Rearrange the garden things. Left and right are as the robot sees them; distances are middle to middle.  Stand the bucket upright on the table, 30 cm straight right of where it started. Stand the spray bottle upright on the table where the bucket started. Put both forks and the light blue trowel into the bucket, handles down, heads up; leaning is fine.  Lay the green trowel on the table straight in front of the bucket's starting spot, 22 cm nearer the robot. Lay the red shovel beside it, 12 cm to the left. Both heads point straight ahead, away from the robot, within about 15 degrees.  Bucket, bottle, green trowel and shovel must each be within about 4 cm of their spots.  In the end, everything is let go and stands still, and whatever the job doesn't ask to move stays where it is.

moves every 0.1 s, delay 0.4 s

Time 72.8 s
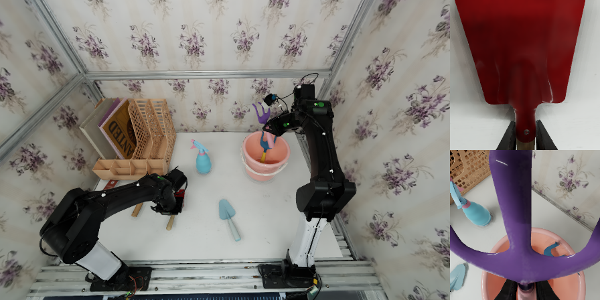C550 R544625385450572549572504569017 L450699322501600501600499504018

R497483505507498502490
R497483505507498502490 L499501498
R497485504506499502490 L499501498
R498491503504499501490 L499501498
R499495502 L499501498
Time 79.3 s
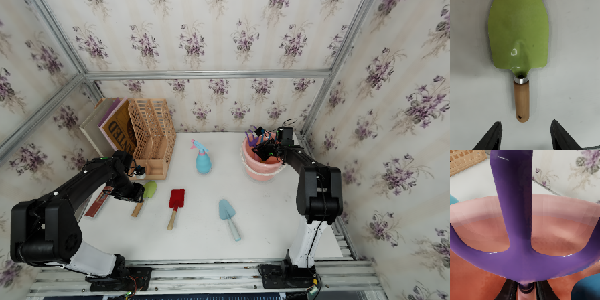C550 R538670394442560556571502571017 L409684330502600500599498485050

hold
hold
hold
R500500500500500500534
R500500500500500500534
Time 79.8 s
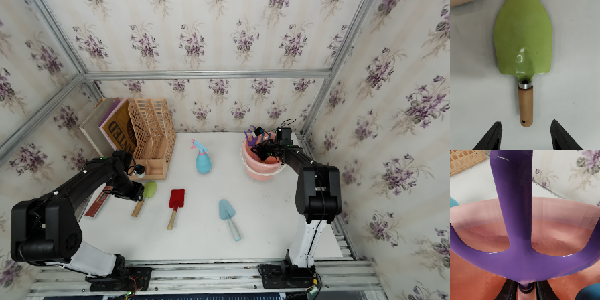C550 R538670394442559556571502570017 L408685332501600502599499484050

R500500500500500500527
hold
hold
hold
R505492493
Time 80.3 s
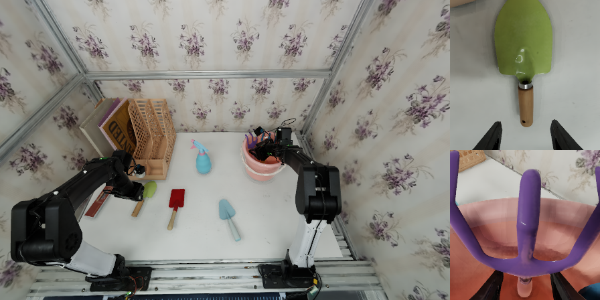C550 R538670394443559557571502570049 L408685332501600502599499484050

R511483488
R519468479
R526452472
R524441468498500497500
R518441466495500495500
R500444461488501491500
R488449452483503488500
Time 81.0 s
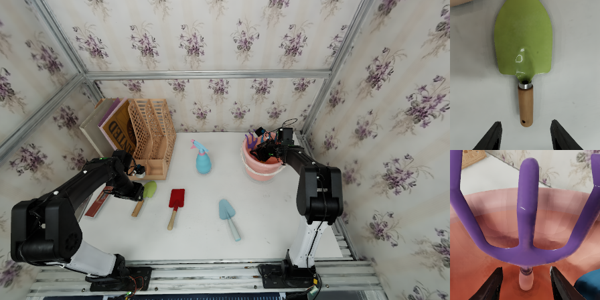C550 R540668392443561556572503570049 L408685332501600502599499484050

R481462447480504487500
R479472445480505488500
R484482446479507488500
R494490460484507491500
R494492460485508491500
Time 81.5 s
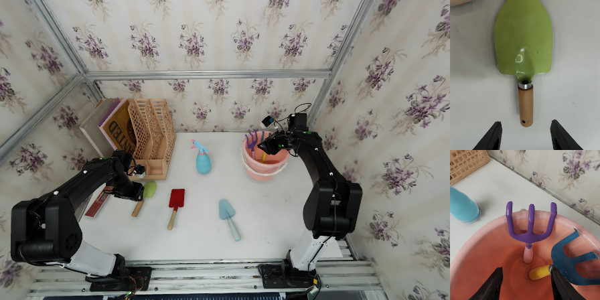C550 R543647383449568553573502568049 L408685332501600502599499484050

R491493458486508490500
R485489455486508489500
R481490454487507489500
R484495454487508489500
R487501455486509489500
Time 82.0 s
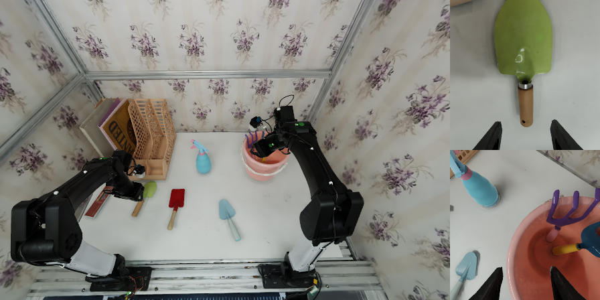C550 R534643368460583538576507564049 L408685332501600502599499484050

R488506457486509489500
R488509459486510489500
R489512460486510488500
R496509471489508491500
R497516473488508490500
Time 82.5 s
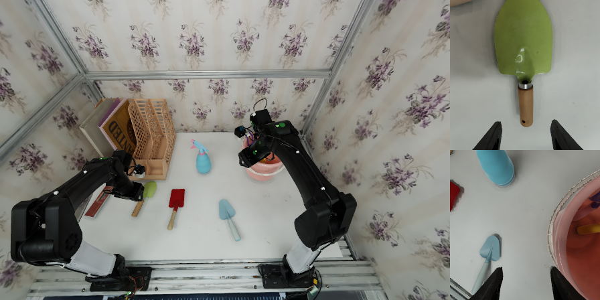C550 R522645354473593524579508560049 L408685332501600502599499484050

R495524474487508489500
R492530470485508488500
R493525473487506490500
R496525476488507490500
R496527477487507490500
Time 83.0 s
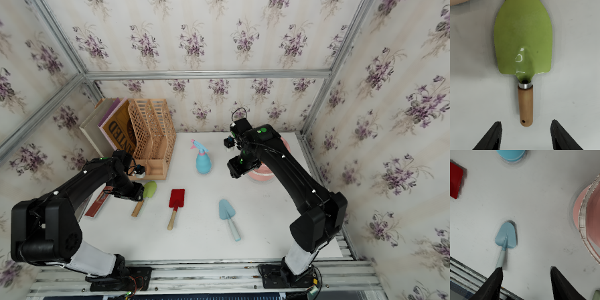C550 R515648343482597514583508555049 L408685332501600502599499484050

R493533474485507488500
R495526478488505490500
R497528479487506490500
R500526482488506490500
R499528482487506490500
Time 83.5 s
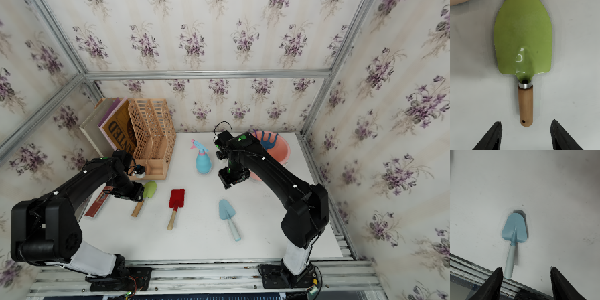C550 R508660335493600499588506548049 L408685332501600502599499484050

R499526481487505490500
R501520484488504492500
R504514487490504493500
R506511489491504494500
R506507490491503494500
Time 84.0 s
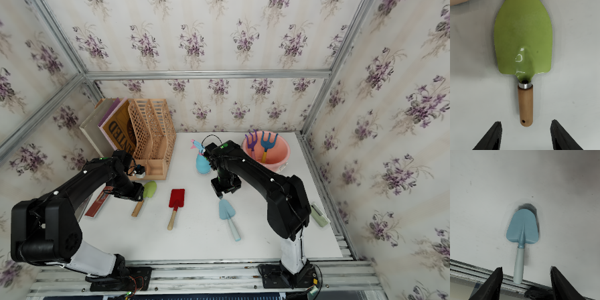C550 R503672330503599486591503542049 L408685332501600502599499484050

R506506490492502494500
R505504491492502495500
R505503491493501495500
R505502491493501495500
R505500491494501495500
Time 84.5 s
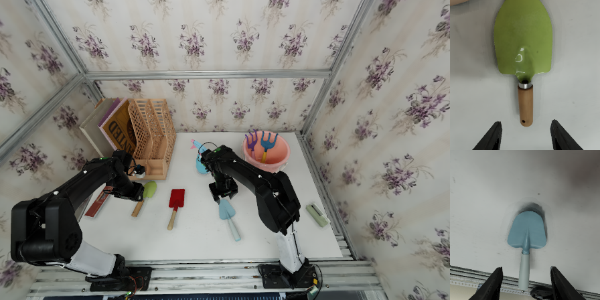C550 R502679328507597479592502538049 L408685332501600502599499484050

R506498491494501496500
R506495491495500497500
R506494492496500497500
R507494492496500497500
R507494492496500497500
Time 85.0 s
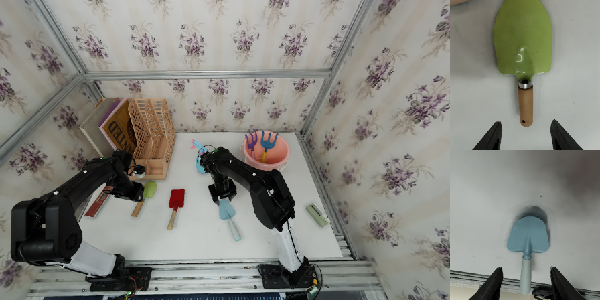C550 R502683328509596474593501537049 L408685332501600502599499484050

R506494493496500497500
R505495495497500498500
R503497497
R502500498
hold
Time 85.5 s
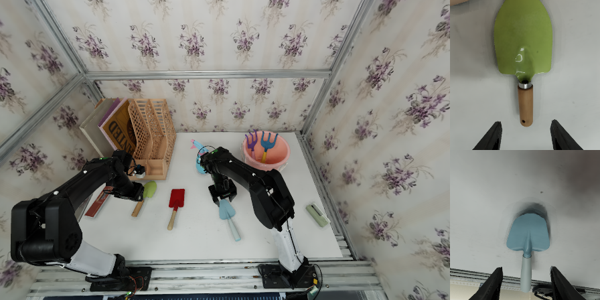C550 R502683327510596472593501536049 L408685332501600502599499484050

hold
hold
hold
hold
hold
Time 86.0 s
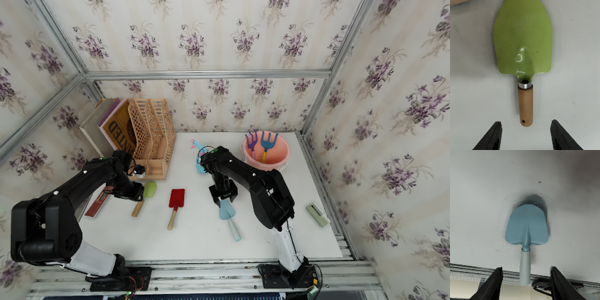C550 R503682326512595470593500536049 L408685332501600502599499484050

hold
R499511502499502499540 L500509499500499500500
R499522504498503499540 L500519499
R499521504498503499521 L500518500
R498523503 L500518505
R500521502 L499516509504498500500
R501522502 L499518509503498500500
R501521502 L499517509503498500500
R501518502 L499513509503498500500
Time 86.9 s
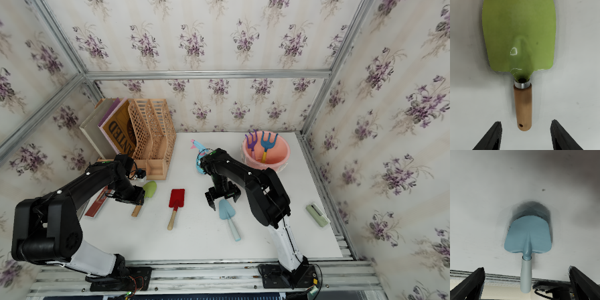C550 R502687326513594467593500536088 L408689329501600499599498484050

R501515502 L499510509503498500500
R501514501 L499509508503499500500
R501514501 L499510507503499500500
R502514500 L499511506
R502513500 L499510506
